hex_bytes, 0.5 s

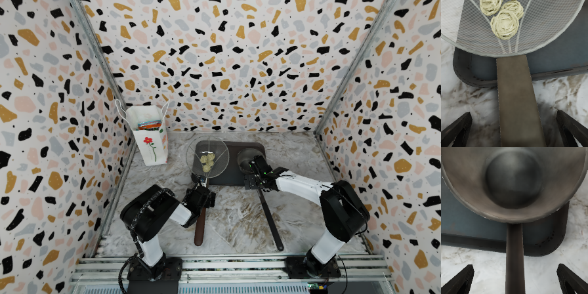R 187 827 475, -4 88 47, 100 0 9, 92. L -73 883 448, 12 61 79, 99 2 -17, 92. Camera 901, 1 77 64, 100 -2 0

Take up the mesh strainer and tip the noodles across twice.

8D18156347FD7F080000A9857DF6B18007F880000A
